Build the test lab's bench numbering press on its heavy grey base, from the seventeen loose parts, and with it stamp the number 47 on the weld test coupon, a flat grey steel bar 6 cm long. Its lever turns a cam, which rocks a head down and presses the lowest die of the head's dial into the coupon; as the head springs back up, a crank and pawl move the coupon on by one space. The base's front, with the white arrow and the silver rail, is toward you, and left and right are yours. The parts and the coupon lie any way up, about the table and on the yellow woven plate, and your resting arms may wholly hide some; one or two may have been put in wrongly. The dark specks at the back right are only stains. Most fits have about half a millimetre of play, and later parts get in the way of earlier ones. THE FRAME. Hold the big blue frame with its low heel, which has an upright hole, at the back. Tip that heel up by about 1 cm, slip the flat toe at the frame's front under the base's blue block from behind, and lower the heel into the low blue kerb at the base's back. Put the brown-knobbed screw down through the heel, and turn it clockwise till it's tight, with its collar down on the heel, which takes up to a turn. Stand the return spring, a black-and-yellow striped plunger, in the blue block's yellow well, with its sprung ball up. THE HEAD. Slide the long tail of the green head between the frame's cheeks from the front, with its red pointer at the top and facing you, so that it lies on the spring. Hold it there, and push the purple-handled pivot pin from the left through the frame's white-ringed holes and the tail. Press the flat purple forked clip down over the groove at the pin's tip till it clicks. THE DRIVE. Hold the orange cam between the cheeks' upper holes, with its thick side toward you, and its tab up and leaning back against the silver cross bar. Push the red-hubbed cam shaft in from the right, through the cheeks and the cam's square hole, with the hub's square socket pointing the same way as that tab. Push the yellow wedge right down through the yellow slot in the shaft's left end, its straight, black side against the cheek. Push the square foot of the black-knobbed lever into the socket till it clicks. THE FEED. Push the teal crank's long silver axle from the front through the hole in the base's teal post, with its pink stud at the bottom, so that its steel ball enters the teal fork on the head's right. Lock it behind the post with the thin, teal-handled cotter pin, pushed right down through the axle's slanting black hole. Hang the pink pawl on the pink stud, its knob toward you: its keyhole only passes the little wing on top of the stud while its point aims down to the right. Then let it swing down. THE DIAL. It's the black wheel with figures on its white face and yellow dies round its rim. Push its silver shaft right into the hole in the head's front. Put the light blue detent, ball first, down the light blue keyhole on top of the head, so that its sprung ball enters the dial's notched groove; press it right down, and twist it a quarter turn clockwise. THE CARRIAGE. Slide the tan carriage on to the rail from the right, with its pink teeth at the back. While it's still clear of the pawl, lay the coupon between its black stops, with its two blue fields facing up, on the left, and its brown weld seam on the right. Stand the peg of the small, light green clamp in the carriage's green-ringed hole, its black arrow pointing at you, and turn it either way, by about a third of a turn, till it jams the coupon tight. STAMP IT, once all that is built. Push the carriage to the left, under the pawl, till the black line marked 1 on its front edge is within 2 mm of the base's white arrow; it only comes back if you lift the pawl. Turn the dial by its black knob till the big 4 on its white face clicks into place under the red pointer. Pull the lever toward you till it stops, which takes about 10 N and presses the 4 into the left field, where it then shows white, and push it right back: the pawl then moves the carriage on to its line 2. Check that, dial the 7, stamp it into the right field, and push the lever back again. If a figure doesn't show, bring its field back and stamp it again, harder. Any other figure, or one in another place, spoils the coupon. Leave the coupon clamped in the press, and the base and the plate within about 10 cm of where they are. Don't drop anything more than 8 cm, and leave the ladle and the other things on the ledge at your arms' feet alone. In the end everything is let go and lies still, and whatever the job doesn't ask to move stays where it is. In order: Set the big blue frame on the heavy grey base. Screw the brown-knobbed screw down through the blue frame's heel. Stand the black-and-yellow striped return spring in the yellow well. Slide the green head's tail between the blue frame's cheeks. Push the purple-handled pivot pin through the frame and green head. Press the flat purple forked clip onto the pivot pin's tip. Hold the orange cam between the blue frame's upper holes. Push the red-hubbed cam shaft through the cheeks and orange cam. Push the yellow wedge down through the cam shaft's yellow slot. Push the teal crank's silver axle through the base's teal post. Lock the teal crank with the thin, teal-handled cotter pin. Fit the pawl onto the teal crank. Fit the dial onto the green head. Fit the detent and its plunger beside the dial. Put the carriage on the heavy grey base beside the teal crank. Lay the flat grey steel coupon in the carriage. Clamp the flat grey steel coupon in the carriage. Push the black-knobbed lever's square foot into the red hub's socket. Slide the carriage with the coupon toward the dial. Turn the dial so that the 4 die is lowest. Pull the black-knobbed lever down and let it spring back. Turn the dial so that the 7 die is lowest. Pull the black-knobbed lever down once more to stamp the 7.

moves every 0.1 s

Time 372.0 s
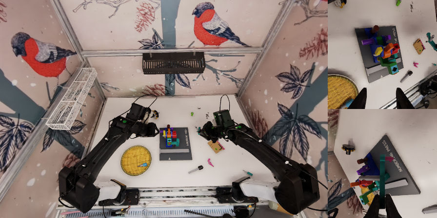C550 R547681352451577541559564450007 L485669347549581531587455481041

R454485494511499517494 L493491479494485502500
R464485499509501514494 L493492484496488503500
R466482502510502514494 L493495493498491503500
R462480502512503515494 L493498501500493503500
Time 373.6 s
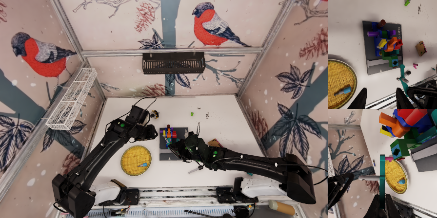C550 R504676330429553547542585467007 L484667342543584533590457493041

R465480507504506508494
R468481509504506507494
R466480508504505507494
R468481507503504507494
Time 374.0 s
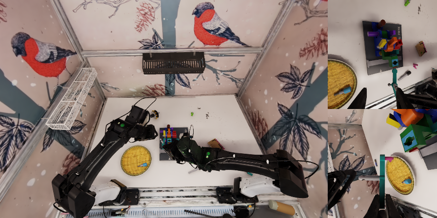C550 R496675329430552549541585467007 L484667342543584533590457493041

R472482507503503507494
R475484507503503507494
R477486507503503507494
R477486506503503507494
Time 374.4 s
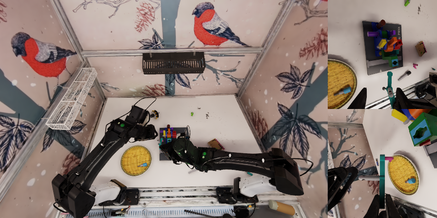C550 R492674328430552550540585467007 L484667342543584533590457493041

R476485507503503507494
R475484507503503507494
R478484507503502507494
R482486507503502507494
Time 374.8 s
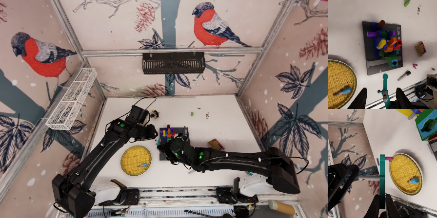C550 R490674328430552550540586467007 L484667342543584534590457493041

R485487507503502507494
R485487507503502507494
R485487507502502506494
R485488507502502506494
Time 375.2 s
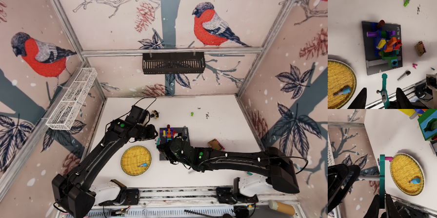C550 R489673328430551550539586467007 L484667342543584533590456493041

R487489506502502506494
R491490504502501505494
R495493503501501503494
R497495502
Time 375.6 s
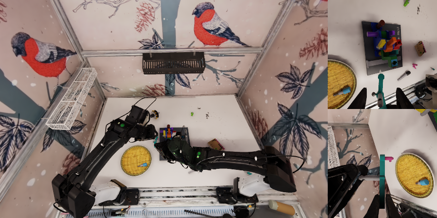C550 R486671330429547552535588468007 L484667342543584533590456493041

R499498501
hold
R501503499
R501503499
R501503499
R501503499
R501503499
R501503499
R501503499
R501502500
R501502499
R501502500
R501502500
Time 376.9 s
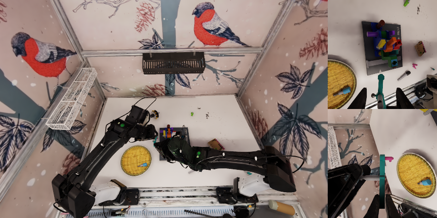C550 R486670330429546552534589468007 L484667342543584533590456493041

hold
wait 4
L502506501498500501500
L503511503496501502500
L505516505494501503500
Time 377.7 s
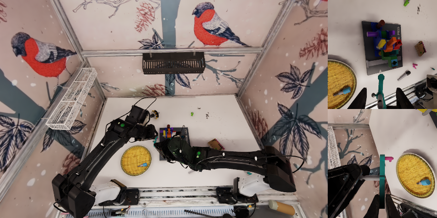C550 R486670330429547552535588468007 L484667342543584533590457493041

L506520506493501504500
L505516505494501504500
L506512504496501503500
L505509504497501502500
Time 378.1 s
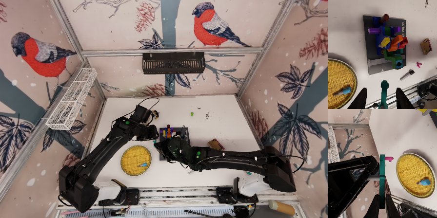C550 R486670330429547552535588468007 L485672343541587527591459494041

L505509504497501502500
L505510505497501502500
L506510505496501502500
L506510505496501503500
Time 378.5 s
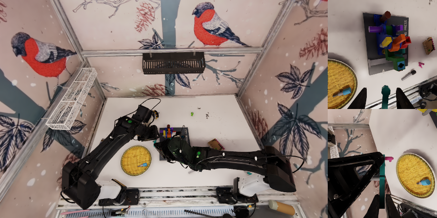C550 R486670330429547552535588468007 L486675343539589525592461495041

L505507504497501502500
L504503503
L503500503
L503500503
L503500503
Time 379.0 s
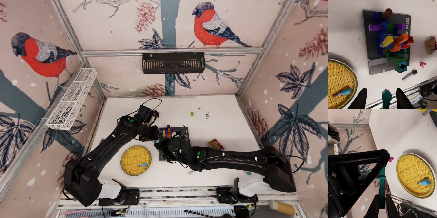C550 R486670330429547552535588468007 L486676343539589523592461495041

L503500503
L502500503
hold
hold
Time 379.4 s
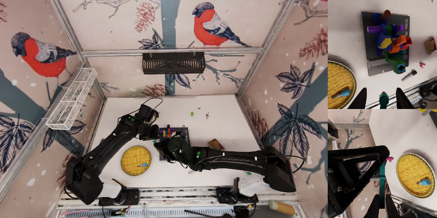C550 R486670330429547552535588468007 L487676344539589523592461495041

hold
hold
hold
L499501499499500501460
L499501499499500501460
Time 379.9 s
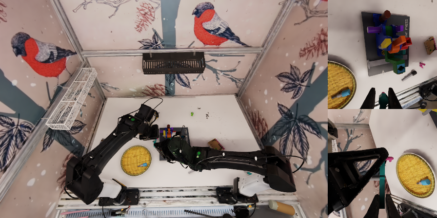C550 R486670330429547552535588468007 L487676345539589523592461495019

L499501499499500501482
L498501499500499501490
L498501499500499501490
L498501499500499501490
L499501499
L499501499
L499501499
L499501499
L499501499
L498501499
L499501499
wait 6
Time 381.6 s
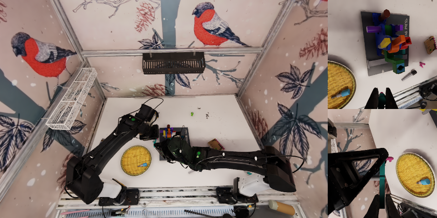C550 R486671329429547552535588468007 L488676344539589522592461494011

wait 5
R500500500501500500514
R500500500501500500512
R500500500501500500509
L502497501
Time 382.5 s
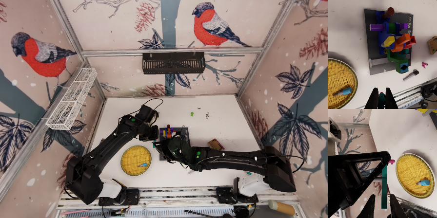C550 R486670330429547552535588469018 L486677344537590522593463496011

L502496502
L503496502
R505497496 L503496502
R511494492498500500500 L503497502
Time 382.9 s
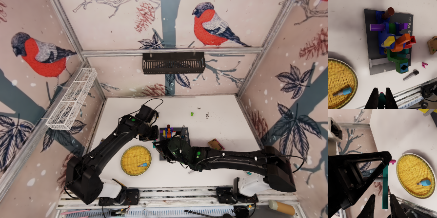C550 R486670330429547553535588469018 L486677344537590522593463496012

R511494492 L503497502
R514491489 L503497502
R514492489 L503497502
R515495488 L502497502
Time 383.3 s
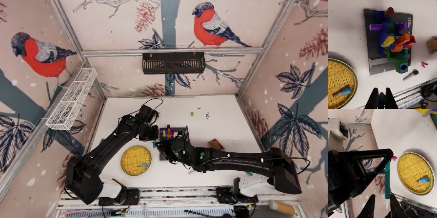C550 R488668328428545552534589470018 L487677344537590522593463496012

R513498491 L502497502
R512499492 L502497501
R512500492 L501498501
R512499491 L501498501
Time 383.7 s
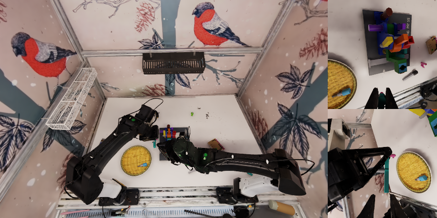C550 R490666326428546552535589470018 L487677344538590522592462495012

R512497491 L500498501
R513497491 L500498501
R511499493 L500498501
R509501495
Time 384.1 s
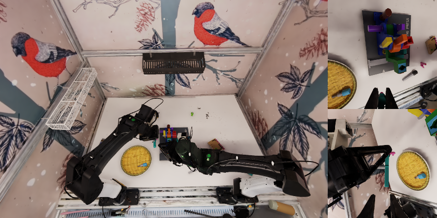C550 R492665325428545552534589470018 L487676344538590522592462495012

R507503496
R506503496
R506502496
R506502496
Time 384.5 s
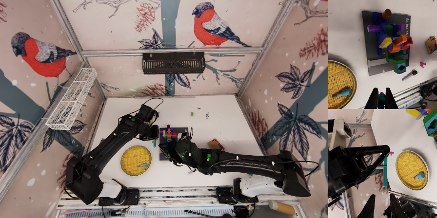C550 R493665325428546552535589470018 L487676344538590522592462495012

R505501497
R503501498
R501501499
hold
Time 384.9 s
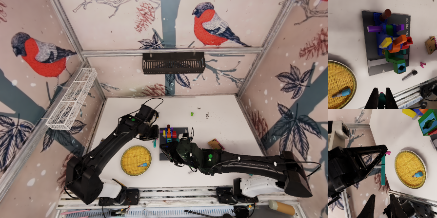C550 R494665324429547552535588468018 L487676344538590523592462495012

hold
hold
hold
R500500500507497498523 L499501499494495499490
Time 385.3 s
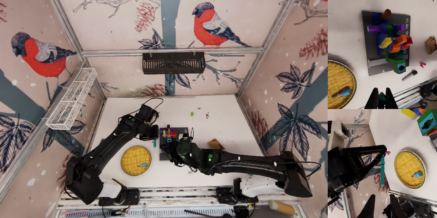C550 R494665324429548552535588468023 L487676344538590523592462495012

R501499501514495495523 L498502498489489499490
R501498502521493493513 L497505495484484499490
R499492504525492493500 L495511493480481499490
R498488506527491493500 L493517491476479500490
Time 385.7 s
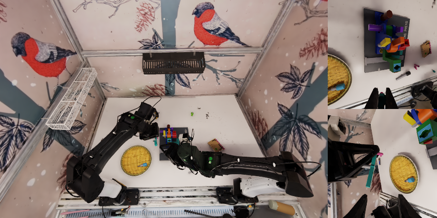C550 R496668324430546554545588484041 L487674344539590520591459509012

R497486506528490493500 L493518490475479500490
R497486506528490494500 L494516490475479500490
R497486506528490494500 L494516489475479500490
R498486506528490494500 L493516488475478500490
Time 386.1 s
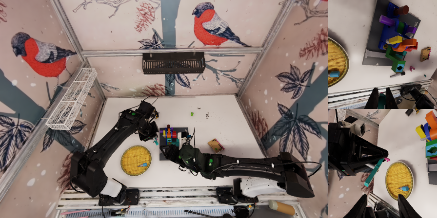C550 R496669325428540557554584509041 L487675343539592511586460532012

R498485507528490494500 L493516487475478500490
R498484507529490494500 L494515487474478499490
R498484507529490494500 L495514488474478499490
R498484507529490494500 L495513488474478499490
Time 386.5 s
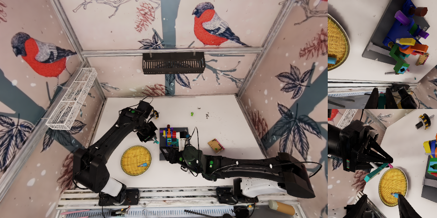C550 R497669326426533558560573533041 L485677341540592502576465555012

R498484506528490494500 L496513488474479500490
R497483505528489495500 L497511489478484500490
R496483504528488495500 L498511490483489501490
R496483504528488495500 L498510490487494502490
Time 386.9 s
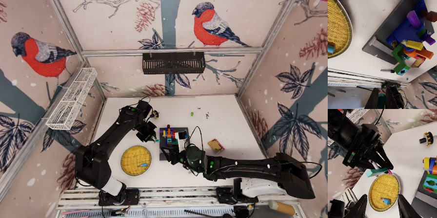C550 R498669328424528559562559552041 L485677341542591497568471567012

R496483503528488495500 L497510491489496502490
R495483502528488495500 L497510492490497502490
R495484501528487494500 L497511492491497502490
R495485501528487494500 L497509493492497502490
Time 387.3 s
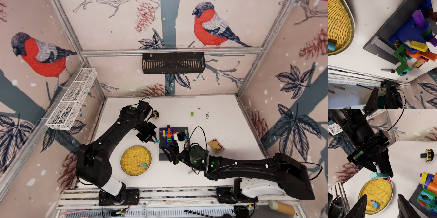C550 R499667330421520557560536571041 L485678340542591493566475570012

R495487501528487494500 L498506495495498501490
R495488499528487494500 L498504496496499501490
R494489499528487494500 L498503497
R494490498521489496500 L499503498
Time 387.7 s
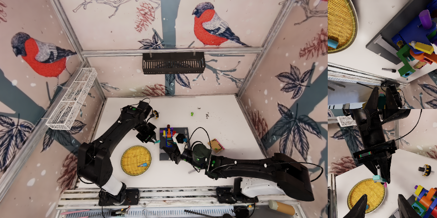C550 R499666331417514553555513582041 L485679339541591491565478572012

R493492498514492498500 L499502499
R493493497509494500500 L500501499
R494494498506496501500
R495495499504496502500
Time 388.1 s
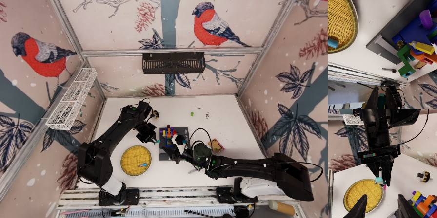C550 R499665330415512551552505585041 L485679339541591490565478572012

R495496499503497502500
R496497500502498502500
R498498500
R499498500
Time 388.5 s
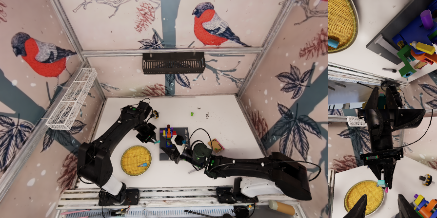C550 R497664330414510549550504586041 L485679339541591490565478572012

hold
hold
hold
R501502501
R501502501
R500502500
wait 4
R495502503499500499500
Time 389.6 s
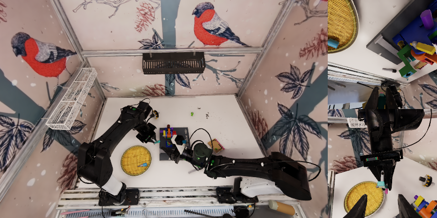C550 R497664330414509550550504586041 L485679339541591490565478572012

R490502507498500498500
R486502510498500498500
R484495511498500499500
R487491508
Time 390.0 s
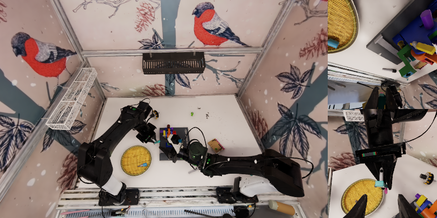C550 R494667332414514550551504586041 L485679339541591490565478572012

R488491506
R489493506
R489493506
R489492506499500501500
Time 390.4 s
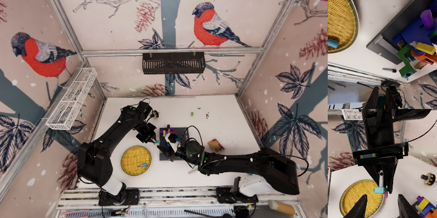C550 R492668334414515550551504586041 L485679339541591490565478572012

R489491506
R488491507
R491492505
R494492504
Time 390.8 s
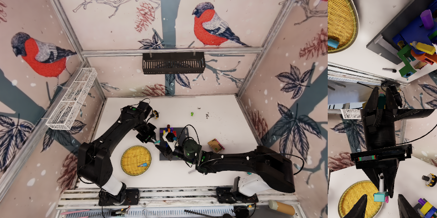C550 R490668335415515550551504586041 L485679339541591490565478572012

R496490503
R496490503
R496490503
R496490503
R496491502
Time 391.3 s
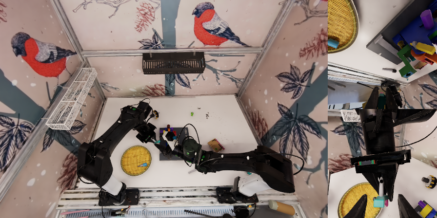C550 R489667335414514550551504586041 L485679339541591490565478572012

R498496501
hold
R500502499
hold
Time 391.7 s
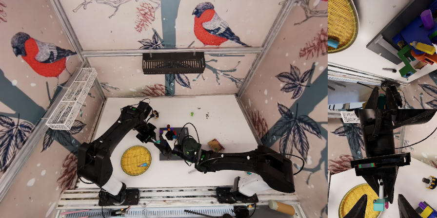C550 R489666336414514550551505586041 L485679339541591490565478572012

hold
hold
R500500500500500499460
R500500500500500499460
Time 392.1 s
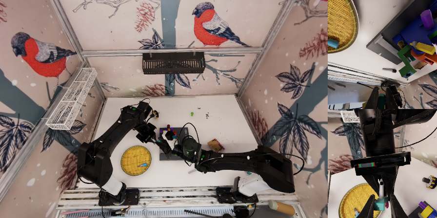C550 R488666335414514549550505586016 L485679339541591490565478573012

R500499500500500500482
R501499501500501500489
R501499501500501500489
R501499501500501500489
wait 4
L500500500501501500514
L500500500501501500511
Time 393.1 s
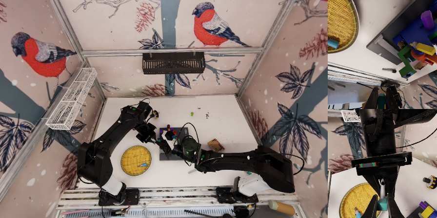C550 R488666335414515549550505586012 L485679339541591490565478572018

L500500500501500500509
R500497500
R500496500
R500496500
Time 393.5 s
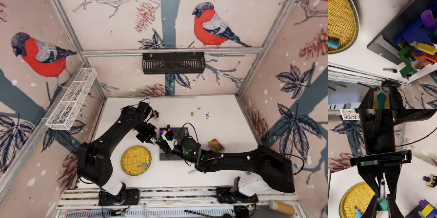C550 R489667335414516549551505586012 L485680339541591490566478572022

R500496500 L496493501
R500496500 L493486502499498500500
R500496500 L491479503
R499496500 L490473504
R499496500 L490474503
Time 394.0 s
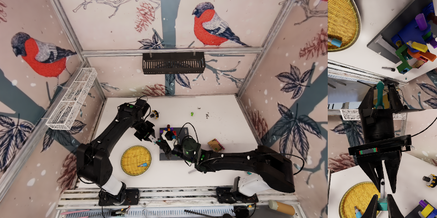C550 R489667335414516549551505586012 L482674340541591491565478573022

R500497500 L489476500
R500497500 L492484499
L495491498
L498497498
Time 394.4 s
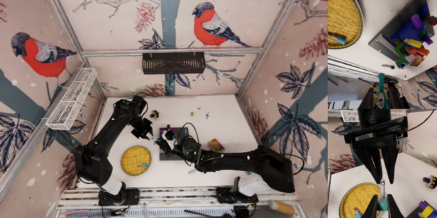C550 R488666336414515549551505586012 L480670340541591492565477573022

L499498500
L500498501
L500498502
L500498502
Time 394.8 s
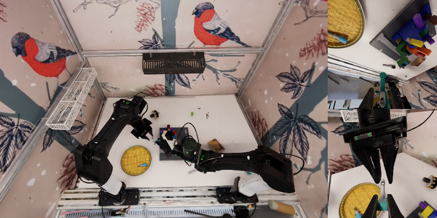C550 R488666336414515549551505586012 L480670340541591490565479573022

L501499502
hold
hold
hold
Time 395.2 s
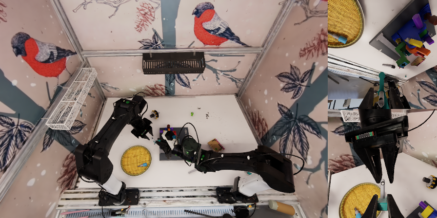C550 R488666336414515549551505586011 L480670340541591490565479573022

hold
R510510493
R519519487
R519520488
R521525485495502499490
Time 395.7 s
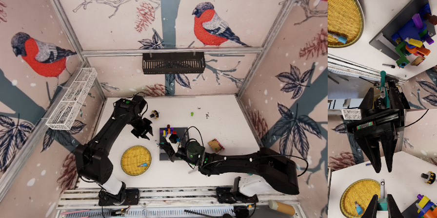C550 R493669333414514550551505586011 L480669340541591490565479573022

R522525481492504500490
R520523483492503500490
R520524486487507500490
R520524490483510501490
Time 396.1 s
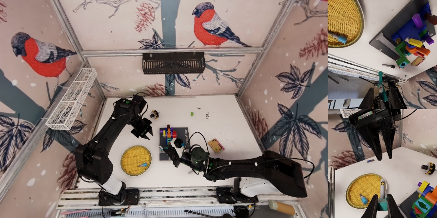C550 R498673328416516552554513583011 L480669340541591490565479573022

R523530487478513501490
R527538488475514499490
R529544490474516497490
R530547492474517496490
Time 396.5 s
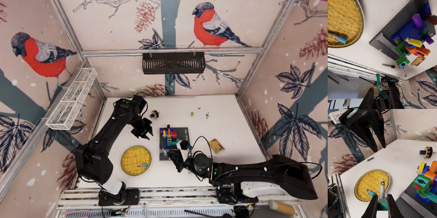C550 R504676323420522557561533573011 L480669340541591490565479573022

R531548495475518496490
R532549497475519496490
R533548501476520496490
R533546503477521496490
